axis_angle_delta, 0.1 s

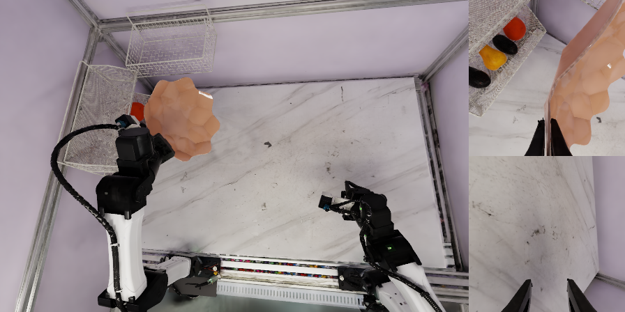R 280 -218 134, 71 18 -68, 70 -17 69, 36. L 362 330 360, 64 24 -73, 48 -86 15, 4. Camera 146 -1 977, 27 17 -95, 5 -99 -16

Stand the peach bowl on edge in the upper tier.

right position: 0.0 0.0 0.0; rotation: -0.17 -0.04 0.99 0.1; gripper: 3.6
left position: -2.1 6.5 7.6; rotation: 0.72 -0.55 0.41 19.0; gripper: 0.0
